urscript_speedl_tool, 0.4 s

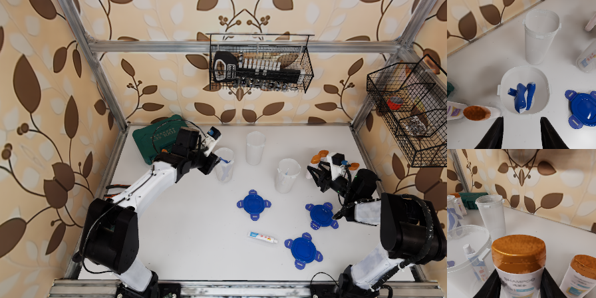R 331 752 522, -57 13 81, 82 3 57, 41. L -42 707 530, 50 66 56, 74 0 -67, 39. Camera 887, -1 78 63, 100 1 0

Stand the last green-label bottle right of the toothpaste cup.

speedl(in_tool([-0.112, 0.017, 0.027, -0.01, -0.05, 0.05]), a=5) # right
rq_move(163) # right
speedl(in_tool([0.000, 0.000, 0.000, 0.00, 0.00, 0.00]), a=5) # left
rq_move(151) # left
